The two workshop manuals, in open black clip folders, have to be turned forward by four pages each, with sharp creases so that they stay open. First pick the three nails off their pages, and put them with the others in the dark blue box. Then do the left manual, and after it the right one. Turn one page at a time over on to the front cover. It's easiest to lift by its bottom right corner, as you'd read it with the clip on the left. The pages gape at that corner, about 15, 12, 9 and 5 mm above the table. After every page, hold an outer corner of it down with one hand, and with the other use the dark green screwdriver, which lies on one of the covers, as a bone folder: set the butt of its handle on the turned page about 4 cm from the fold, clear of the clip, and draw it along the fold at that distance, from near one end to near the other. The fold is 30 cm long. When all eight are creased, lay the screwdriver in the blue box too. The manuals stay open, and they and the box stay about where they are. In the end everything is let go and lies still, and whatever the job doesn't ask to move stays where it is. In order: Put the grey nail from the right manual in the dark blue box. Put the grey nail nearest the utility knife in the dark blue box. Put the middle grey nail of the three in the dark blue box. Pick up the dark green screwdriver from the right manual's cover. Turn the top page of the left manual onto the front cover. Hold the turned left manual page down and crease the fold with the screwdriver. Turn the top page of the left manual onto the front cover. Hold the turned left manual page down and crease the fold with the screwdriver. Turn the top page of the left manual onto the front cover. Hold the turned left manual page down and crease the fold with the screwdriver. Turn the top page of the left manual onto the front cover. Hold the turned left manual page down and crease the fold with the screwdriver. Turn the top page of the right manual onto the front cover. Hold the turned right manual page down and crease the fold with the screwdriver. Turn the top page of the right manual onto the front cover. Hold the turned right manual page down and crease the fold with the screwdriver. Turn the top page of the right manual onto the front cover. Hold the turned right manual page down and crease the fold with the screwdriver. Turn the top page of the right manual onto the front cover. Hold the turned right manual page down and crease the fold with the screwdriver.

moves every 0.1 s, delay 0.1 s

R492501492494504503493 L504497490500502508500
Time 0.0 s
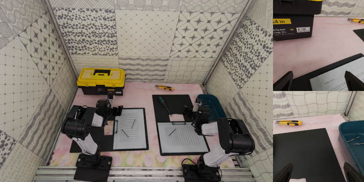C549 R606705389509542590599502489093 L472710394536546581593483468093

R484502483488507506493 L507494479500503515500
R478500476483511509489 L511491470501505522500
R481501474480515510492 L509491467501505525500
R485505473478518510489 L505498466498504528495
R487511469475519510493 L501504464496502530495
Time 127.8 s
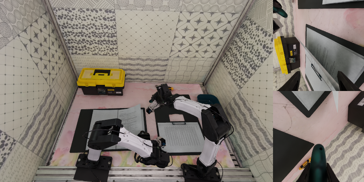C549 R538697398473574561432441542026 L515701333493557582515582445067

L467478505496497505500
L465477505495496505500
L460477505493496504500
L457481505492496504500
L454483504491496504500
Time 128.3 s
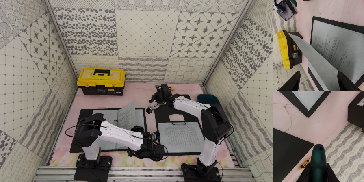C549 R538697398473574561432441542026 L505689335491562578518578441067

L466491502493497504500
L466494503492497503500
L463497505491497503500
L455494507490496501500
L467496504493497501500
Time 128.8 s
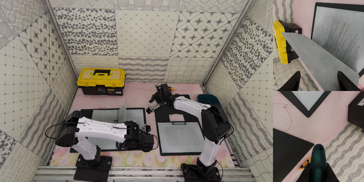C549 R538697398473574561432441542026 L490682337488569571524572435067

L469501506493497500500
L468507510492496500500
L461507515492494497500
L475505511494496495500
L480506512495497494500
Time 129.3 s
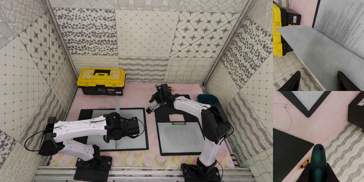C549 R538697398473574561432441542026 L473680342485575564535565432067

L480510516495497494500
L473512520495494492500
L473511523497494490500
L478512525498495489500
L484513528499496488500
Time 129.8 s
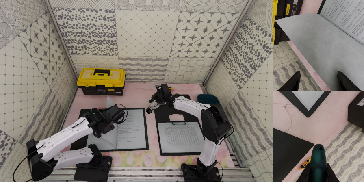C549 R538697398473574561432441542026 L457682348481580558552558437067

L486512531500496487500
L486511534502497486500
L487510536504497486500
L487513539505497486500
L488515542506496486500
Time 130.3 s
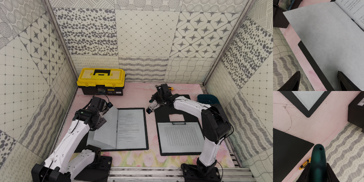C549 R538697398473574561432441542026 L444687355482583552570548447067

L489517541507495488500
L489518543508494488500
L487518544510492487500
L485516544511491488500
R486502499500498500490 L484516544511491489500
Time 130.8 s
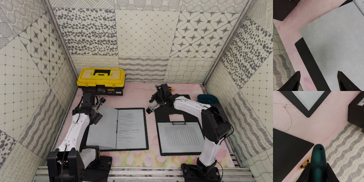C549 R538697398473574561432441542026 L436696365484586549582538458067

R471504497 L484516544511490489500
R459506496500497500490 L482516544511488488500
R464506499 L488511535511491491500
R465509500499499500490 L490510536511493492500
R466509501499500499490 L490510539511494493500
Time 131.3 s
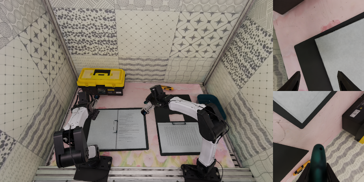C549 R526698395470574560429441538026 L430703375486585550590532471067

R459509502500500499490 L487516543509492492500
R467508500 L490509536508494494500
R467510498499500500490 L492502542510496496500
R467511499499500499490 L493499548512498498500
R459511500500500499490 L493505553511499498500
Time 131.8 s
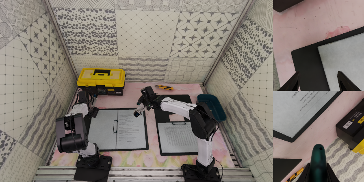C549 R513699395469574560427441535026 L426710383487586549593527477067

R468510499 L495505541509499499500
R467512496499499499490 L498504530509500499500
R467512498 L499503522509500499500
R458512500499500499490 L499508519508500499500
R468512499 L500510515506500498500
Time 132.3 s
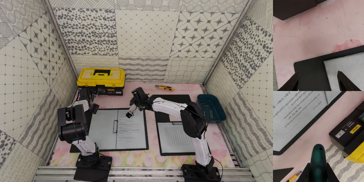C549 R496701394466573560426440531026 L424714391487585552594528479067

R468514495498499499490 L501512511505500498500
R468515495498499498490 L502512508505500498500
R460514498 L503514507505500498500
R469514497 L503512507504500498500
R469517494499499498490 L502511508504500498500
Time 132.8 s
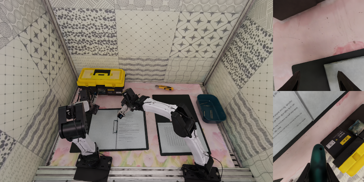C549 R483702392464572559425440528026 L424717391487584552594528479067

R469518494499499497490 L502510508505500498500
R463517498499499497490 L502511507505500498500
R465526496 L503513505504500498500
R474533495498500497490 L502513506504500498500
R484537495497501496490 L502512507504500498500
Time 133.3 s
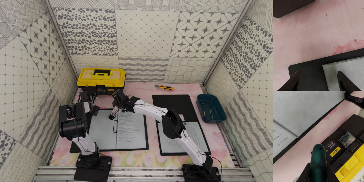C549 R469707391462572557424440525026 L425720390486584552594528479067

R490533498498502497490 L502510507504500498500
R493527500499502498490 L503510505503501498500
R496522499 L503509503502500498500
R495519499 L503510502
R495518499 L503510502
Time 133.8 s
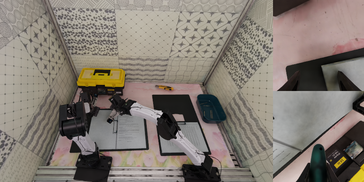C549 R468712391464574557422442526026 L425721390486584552594528479067

R496522499 L503510502
R497525498 L503509503
R499529497 L503508503
R499528496 L502508503
R498524497 L502508503
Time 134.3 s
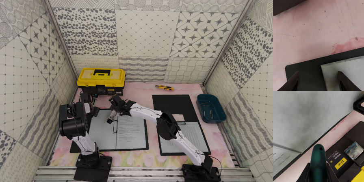C549 R468715390464574557422442526026 L425721390486584552594528479067

R496517498 L502508503
R496514499 L503508503
R497515499 L503508503
R497515499 L503508503
R498515498 L502508503
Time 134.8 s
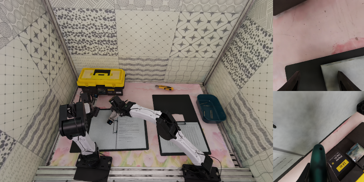C549 R467716390463573557423442525026 L425721390486584552594528479067

R498515498 L502508503
R499511498 L502508503
R500507499 L503508503
R500507499 L503507504
R500507500 L503508503
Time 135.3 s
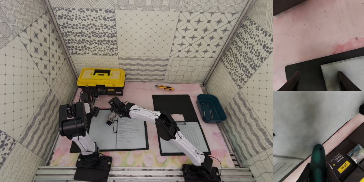C549 R467718390464573558423442526026 L425721390486584553594528479067

R500510489497497499490 L503508500
R500512479496494499490 L503508497
R500513469495490499490 L503507498
R501513459493487499490 L504508498
R501514449491484497490 L504508498
R500513440489480495490 L504508498
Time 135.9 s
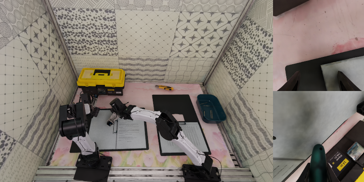C549 R467718388459568560427436523026 L425721390486583554594529479067

R500513433488478494490 L504508498
R500513430488477493490 L504508498
R501513429487476493490 L504508498
R503512430487476493490 L504508498
R504512430487476493490 L504508498
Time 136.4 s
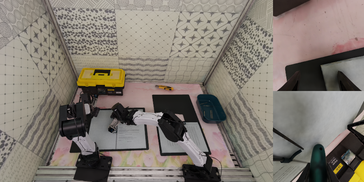C549 R467718375450569553425436514026 L425721390486583554594529480067

R505512429487476493490 L504508498
R505512429488476494490 L504508498
R506512429488476494490 L504508498
R507511430488476494490 L503508498
R508511429488476493490 L503508498
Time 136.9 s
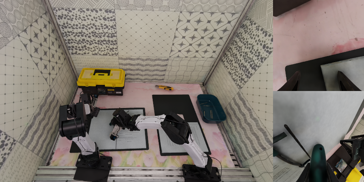C549 R467718362442570542424435504026 L425721390486583554594529480066

R508511428487476493490 L503508498499501497500
R509511428488476493490 L503508498
R510510428488477493490 L503508498
R511510429488477493490 L503507498
R511510430488478492490 L503507498
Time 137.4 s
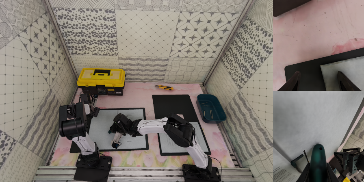C549 R466718348436570531425434494026 L425721390487583555594528480066

R512510432488479492490 L503507498
R513509436489482492490 L503507498
R514509438489484492490 L503507498
R514494450491487492490 L503507498
R515479461492489492490 L503507498
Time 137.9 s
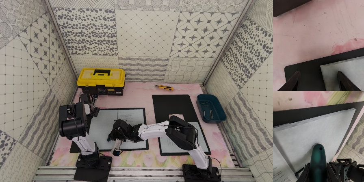C549 R466719335434572521425435488026 L425721390487583555594528480066

R515467471493491493490 L503507498
R515454484495494495490 L503507497
R512440496498497499490 L503507498
R507435503 L503507498
R514441514501502504490 L503507497
